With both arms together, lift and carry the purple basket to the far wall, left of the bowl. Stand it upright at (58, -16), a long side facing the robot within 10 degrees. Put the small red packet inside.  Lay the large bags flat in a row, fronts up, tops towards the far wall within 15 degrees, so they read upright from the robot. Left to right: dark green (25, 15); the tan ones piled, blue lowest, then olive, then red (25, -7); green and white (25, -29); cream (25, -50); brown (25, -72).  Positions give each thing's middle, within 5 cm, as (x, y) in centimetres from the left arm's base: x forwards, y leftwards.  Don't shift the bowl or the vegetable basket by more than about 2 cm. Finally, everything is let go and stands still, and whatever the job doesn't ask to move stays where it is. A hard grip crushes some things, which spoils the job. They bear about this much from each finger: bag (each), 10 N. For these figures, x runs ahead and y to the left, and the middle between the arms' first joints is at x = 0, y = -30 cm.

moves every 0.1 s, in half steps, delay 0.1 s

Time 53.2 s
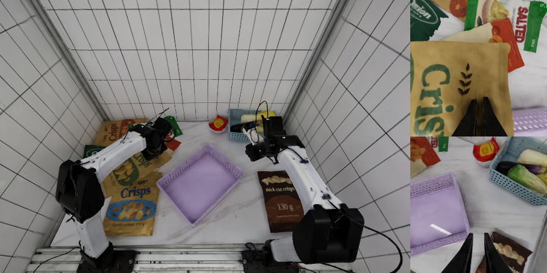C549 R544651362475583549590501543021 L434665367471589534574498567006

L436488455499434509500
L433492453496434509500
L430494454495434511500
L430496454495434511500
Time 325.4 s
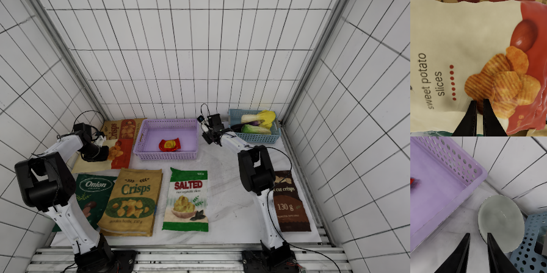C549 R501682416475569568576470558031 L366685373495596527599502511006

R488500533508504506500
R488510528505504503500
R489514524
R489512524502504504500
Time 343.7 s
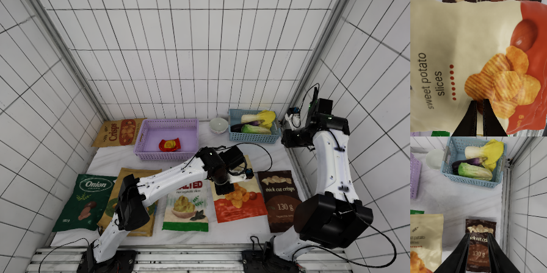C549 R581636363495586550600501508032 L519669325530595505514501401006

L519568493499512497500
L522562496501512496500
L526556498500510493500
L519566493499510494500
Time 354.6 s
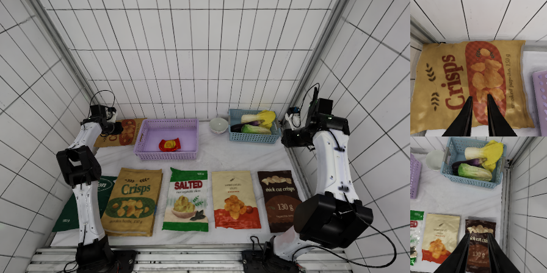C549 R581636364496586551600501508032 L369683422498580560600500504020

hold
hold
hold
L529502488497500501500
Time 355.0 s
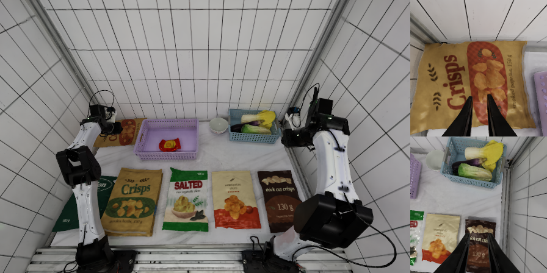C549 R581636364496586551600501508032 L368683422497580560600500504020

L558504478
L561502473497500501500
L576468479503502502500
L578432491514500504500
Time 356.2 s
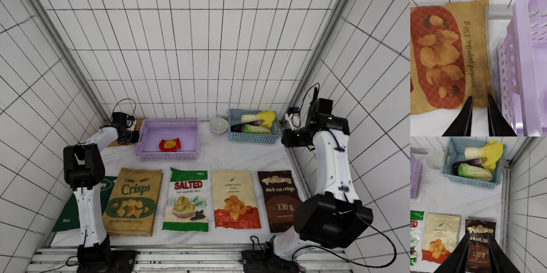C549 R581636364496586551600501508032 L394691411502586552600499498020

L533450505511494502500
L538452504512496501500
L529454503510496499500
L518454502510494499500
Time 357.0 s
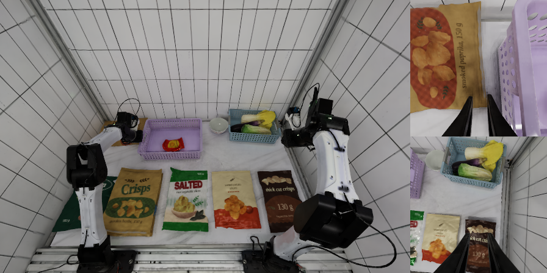C549 R581636364496586551600501508032 L399690411501585552600500499020

L427450519511496502500
L409458526511494502500
L417470524509496501500
L425500520504498501500
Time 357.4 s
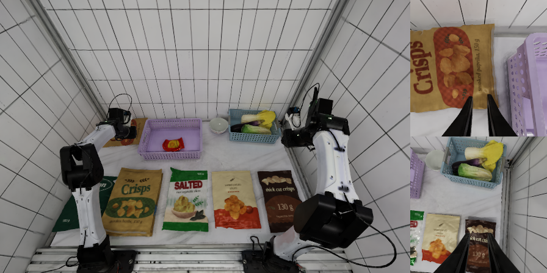C549 R581636364496586551600501508032 L389682415497581558600501503020

L437528516
L442538515496504499500
L458532508
L462520506498502499500
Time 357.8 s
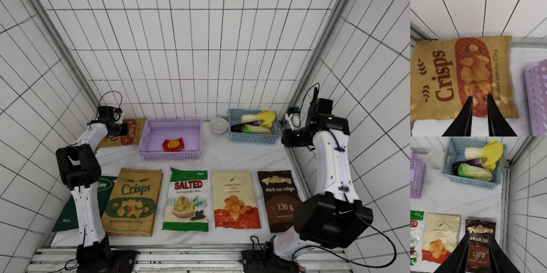C549 R581636364496586551600501508032 L377683419495580560600502506020

L468514508
L471512512
L468518508498502499500
L473522501
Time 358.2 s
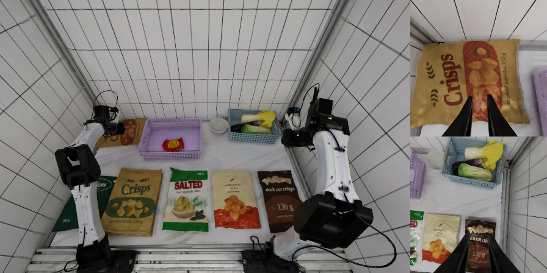C549 R581636364496586551600501508032 L373682421495579561600502506020

L478524500
L482522502498502499500
L482520502
L480520501
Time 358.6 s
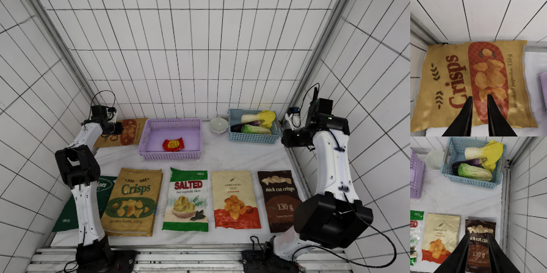C549 R581636364496586551600501508032 L369683421495579561600502506020

L481518504
L486518503
L493518500
L498518496
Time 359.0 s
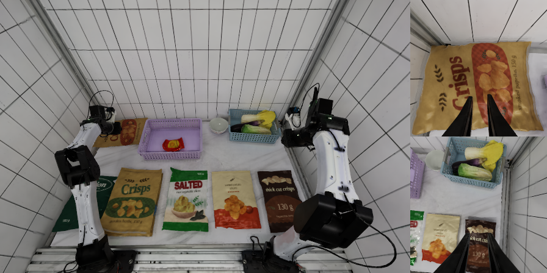C549 R581636364496586551600501508032 L367683422494578562600502506020

L497518498
L497518498
L497516498
L497512498
L498504499
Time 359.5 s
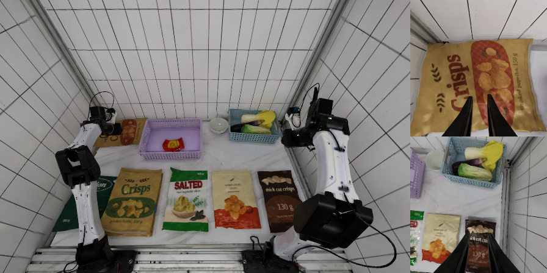C549 R581636364496586551600501508032 L367685422496580560600502505020

hold
L502496501
L502496501
hold
L501496503
L501496503
L499496502
hold
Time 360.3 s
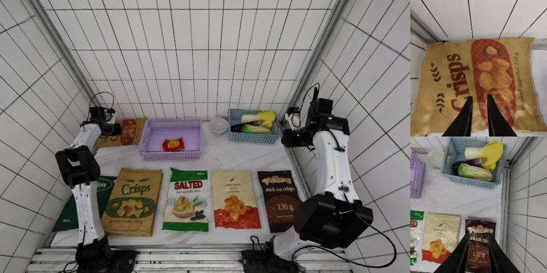C549 R581636364496586551600501508032 L367685422496579561600501505020

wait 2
L507520500500498500500
L512538501
L516552498500496500500
L511542498
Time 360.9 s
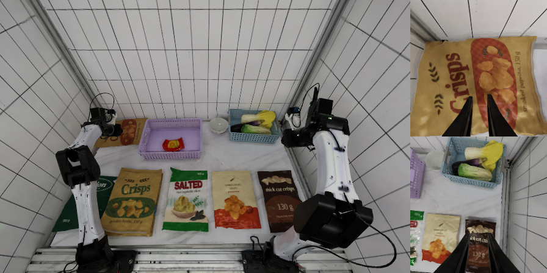C549 R581636364496586551600501508032 L367689421496580560600501505020

L508530503
L506522509504496501500
L507526504
L509532501
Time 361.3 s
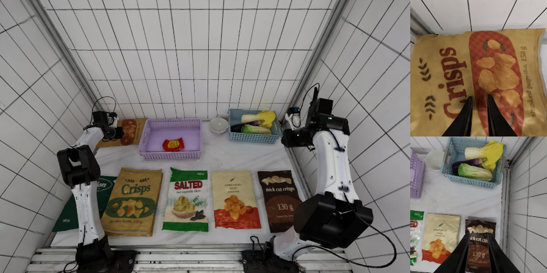C549 R581636364496586551600501508032 L367692422496579561600501505020

L508536498
L508536498
L507540497
L508542496
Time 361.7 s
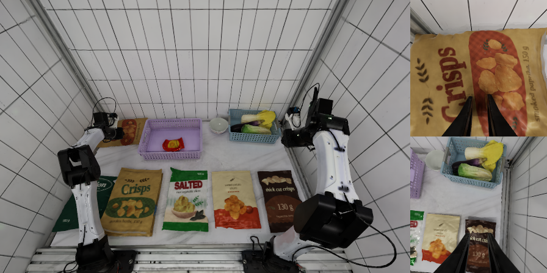C549 R581636364496586551600501508032 L367693422496578562600501505020

L508540496
L508534496
L509530494
L507530493496496499500
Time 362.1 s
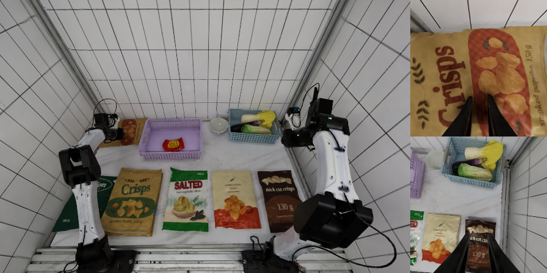C549 R581636364496586551600501508032 L367695422495578563600501505020

L507530493496496499500
L508530491496496499500
L507528490493496500500
L504520491494498498500
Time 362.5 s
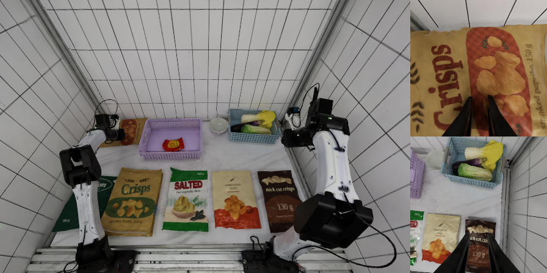C549 R581636364496586551600501508032 L368696423495577563600501506020

L504518491493498500500
L504518491
L504518491
L504516491
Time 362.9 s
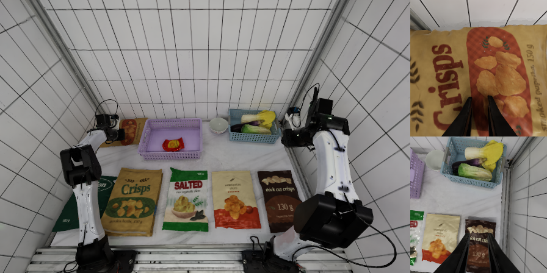C549 R581636364496586551600501508032 L368696423494578563600502507020

L504516491
L504516491
L503516492
L503516492
L503514492
L502512494
L502512494
L502512494
L502512494
L503512495
L503512495
L502512494
L502512494
L503512495
L502512494
L506508494
L509504494
L509506494498500499495
L509506494498500499495
L509506494497500498495
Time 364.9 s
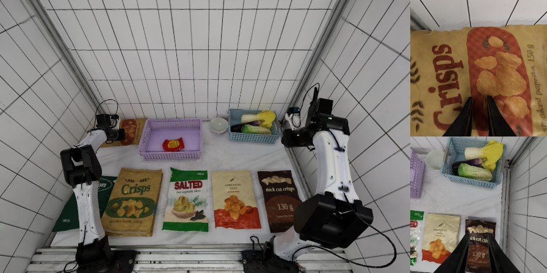C549 R581636364496586551600501508032 L368696423494577563600502507016

L510506492497502498495
L510506492497502498495
L510506492497502498495
L510506492497502498495
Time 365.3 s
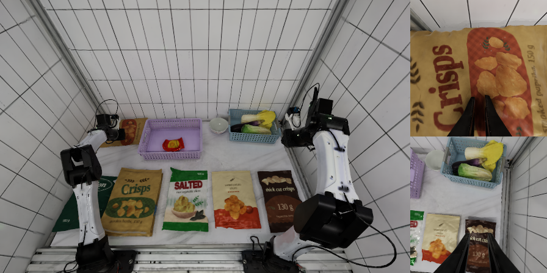C549 R581636364496586551600501508032 L368696423494577563600502507011

L508506491
L506506492
L504506491
L504506491
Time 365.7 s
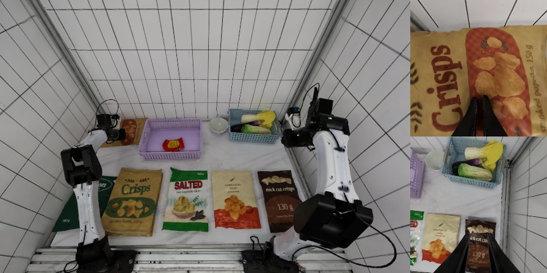C549 R581636364496586551600501508032 L368696423494577563600502507006

L504506491
L504504491
L504502491
L507492490497502493500
L511480488496502488508
L511462483497504483500
L515444481497504476500
L517426482499506473500
L520410484502506472500
L514410493507506476500
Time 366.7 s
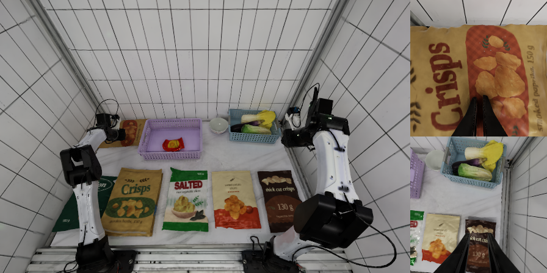C549 R581636364496586551600501508032 L370696421499581559600498505006

L509412501510504481500
L506414509514502486500
L504414512517500489500
L502414516518500491500
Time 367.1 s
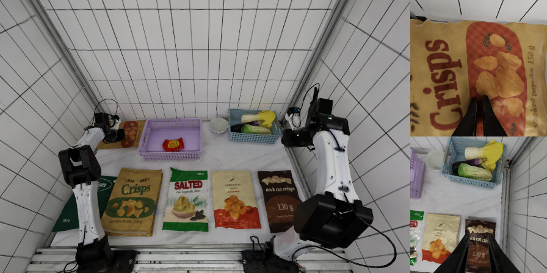C549 R581636364496586551600501508032 L371696418504583555600493504006

L501414517518500491500
L499416519519500493500
L496422521519500496500
L489432524519500503500
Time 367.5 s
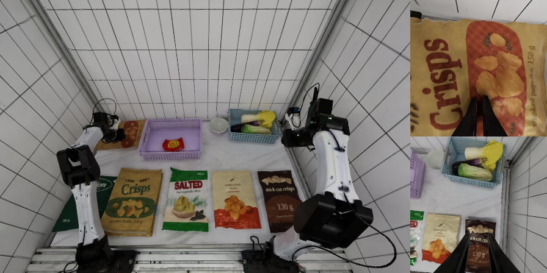C549 R581636364496586551600501508032 L374693417511583554599485504006

L482442527519500508500
L482458524515498510500
L484474521512498511500
L488490511507500507500
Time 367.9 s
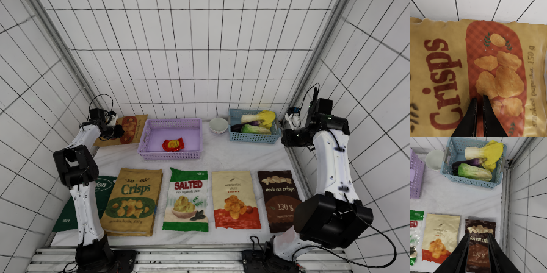C549 R581636364496586551600501508032 L373686419510579560599485503006

L491500506503500507500
L493506500
L496506499
L497508498
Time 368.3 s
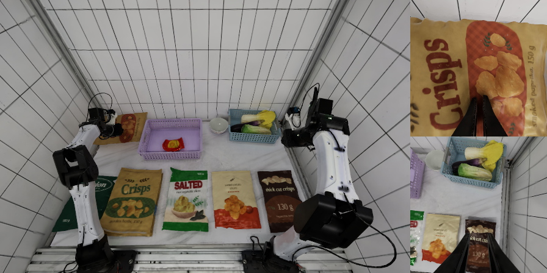C549 R581636364496586551600501508032 L372685420508578562599487504006

L499508497
L499508497
L502508497
L502506497
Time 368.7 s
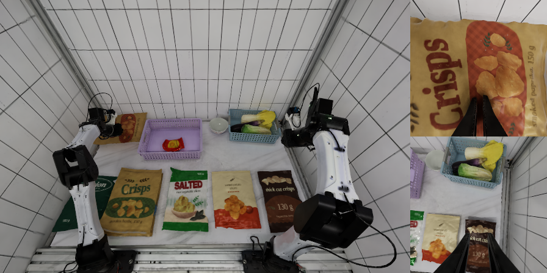C549 R581636364496586551600501508032 L372685420507578562599488503006

L502506497
L502506497
L502506497
L502484497498500492500
L502462497498500484500
L508434496500500486500
L515420496501500488500
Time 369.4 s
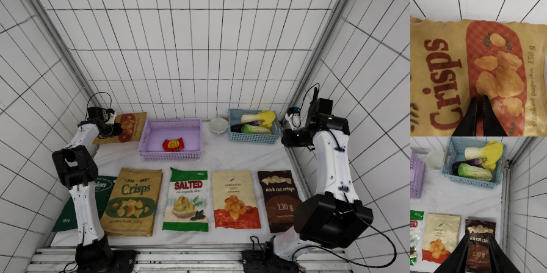C549 R581636364496586551600501508032 L371679421509577563599487503006

L533430454493512493500
L547424418492526497500
L552434400493532500500
L546444401499536502500
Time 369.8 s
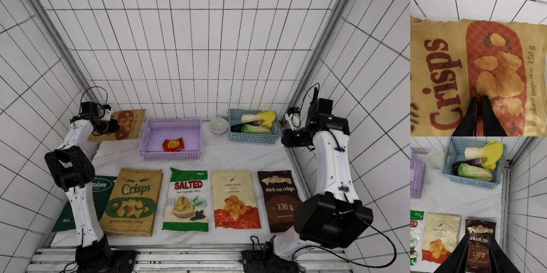C549 R581636364496586551600501508032 L374671413512579560599486499006

L540466411501536503500
L529494438499528502500
L529502442499534502500
L536500438501542503500
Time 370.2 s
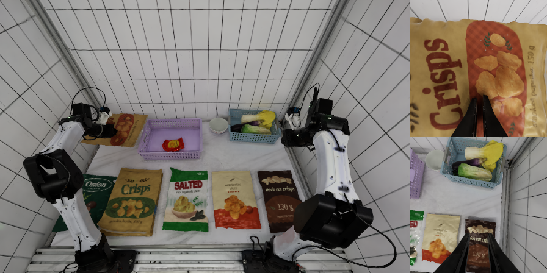C549 R581636364496586551600501508032 L378665399518581556598489485006

L532496444501536503500
L536488438502542501500
L541488431502548501500
L537498441498540499500
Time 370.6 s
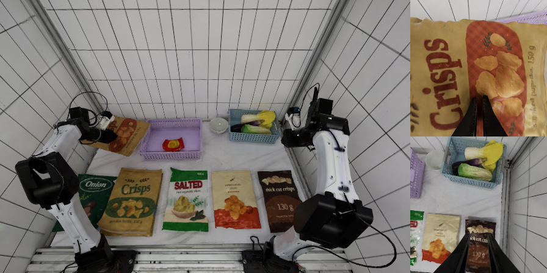C549 R581636364496586551600501508032 L381665391524581553594493468006

L539502430497542498500
L544502423497548498500
L539502434494538494500
L539498430496542495500
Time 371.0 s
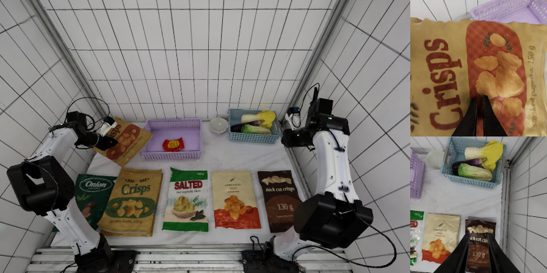C549 R581636364496586551600501508032 L385665380532583546585496448006

L545498422496546495500
L541502427494538494500
L545500422494540494500
L546500416496542495500
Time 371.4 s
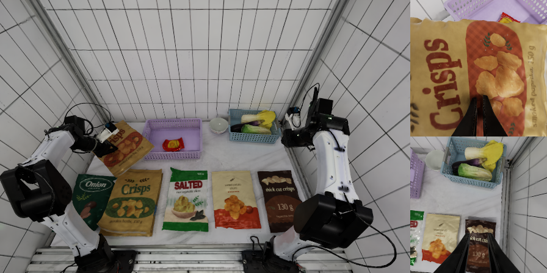C549 R581636364496586551600501508032 L388664371538584540574498433006

L544502419494540494500
L546500413494540494500
L548498409496542492500
L547502411494538491500
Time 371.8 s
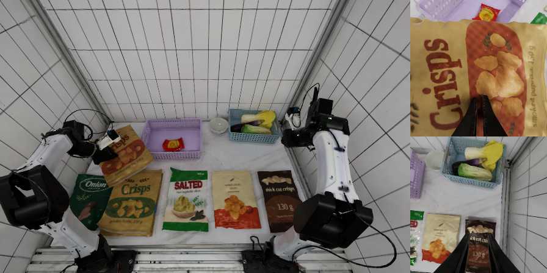C549 R581636364496586551600501508032 L392665360542585532560501420006

L549500408494540491500
L550500406494542491500
L547500411494540491500
L547498407494540491500
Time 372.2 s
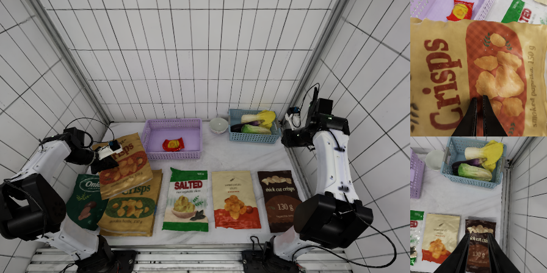C549 R581636364496586551600501508032 L396665350545586525546502411006

L550500403493542493500
L547500407491538492500
L547504404490540493500
L547508399490542493500
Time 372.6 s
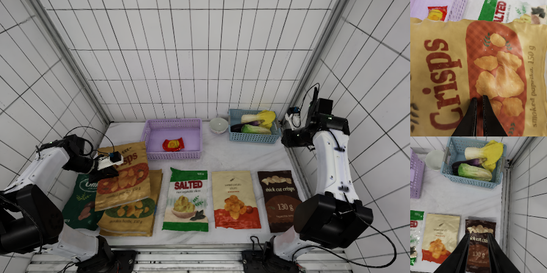C549 R581636364496586551600501508032 L400664339548586518529504404006

L543510406489538495500
L542522415489534495500
L538534424489530495500
L531532439487522494500
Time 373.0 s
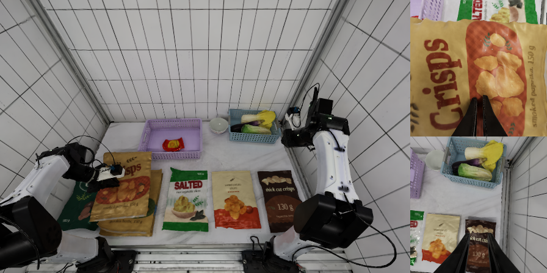C549 R581636364496586551600501508032 L405667328549587511512506401006

L521534461489516495500
L515534481492510494500
L515538484492506494500
L515532484490504493500
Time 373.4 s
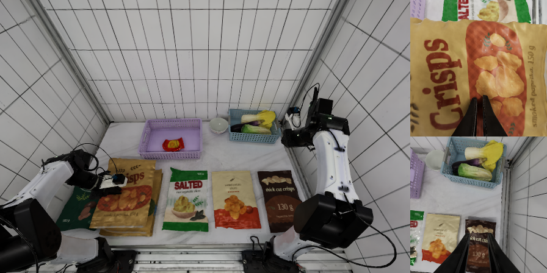C549 R581636364496586551600501508032 L406672323549587507505505400006

L514528486487502494500
L514526486487502494500
L515528484486502493500
L515528481484502492500
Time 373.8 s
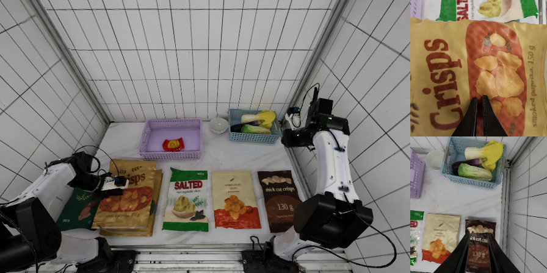C549 R581636364496586551600501508032 L406675324548587508504507400006

L515528481484502492500
L516528479484502492500
L516522479484502492500
L516516479484502492500
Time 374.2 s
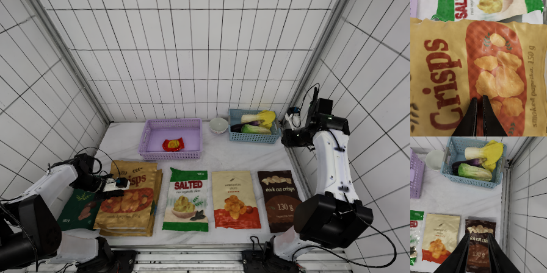C549 R581636364496586551600501508032 L406678324548587508504507400006

L516512479484502492500
L516510479484502492500
L517510478484502492500
L516508479486502493500
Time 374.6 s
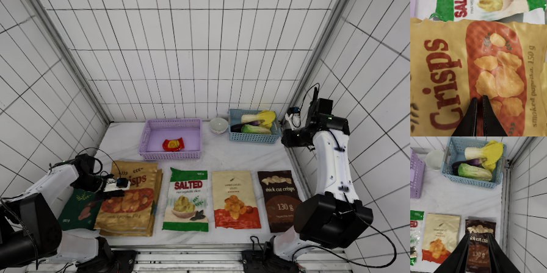C549 R581636364496586551600501508032 L406680324549587507504506400006

L512502482490500493500
L509498487492500494500
L506498492496498495500
L505498496
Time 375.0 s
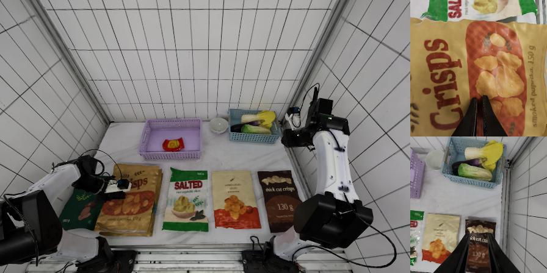C549 R581636364496586551600501508032 L407681322550586502503500400006

L503498502
L503496502
L501496503
hold
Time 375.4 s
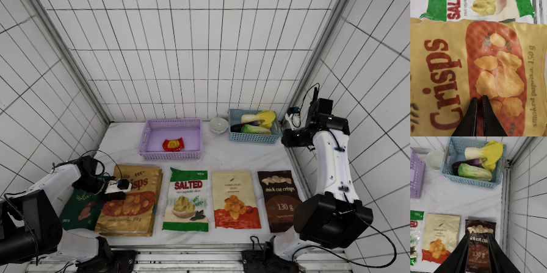C549 R581636364496586551600501508032 L408681321551586501503500400006

hold
hold
hold
L499498502502500501514
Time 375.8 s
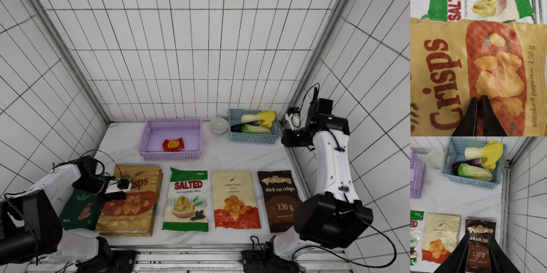C549 R581636364496586551600501508032 L408680321552586502503500400006

L499500502500500500509
hold
hold
hold
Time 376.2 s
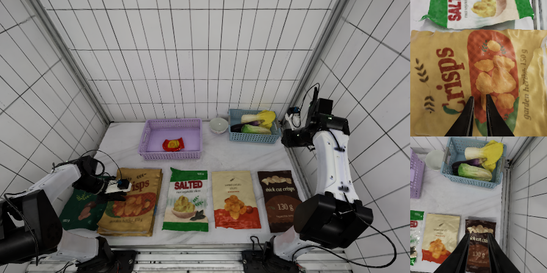C549 R581636364496586551600501508032 L408680321552585502503500400016

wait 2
L499472502
L499444502
L504432512502486501500
L510434521502470501500
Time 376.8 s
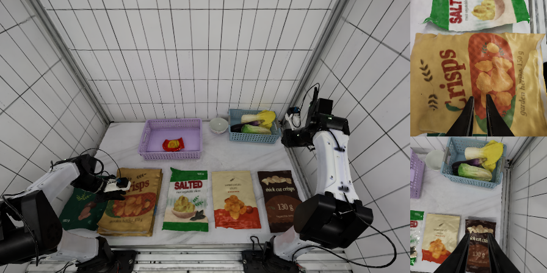C549 R581636364496586551600501508032 L408675323552586503504501400016

L517454521498456499524
L518470527498448496524
L516480534498444496513
L514488540501440496500
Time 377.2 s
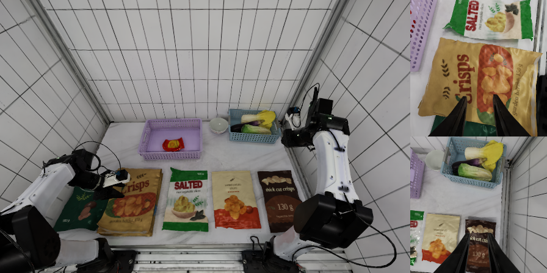C549 R581636364496586551600501508032 L410669324550586512522500402039

L515486543502440497500
L512480547504440498500
L509456552506438499500
L506440552506438499500
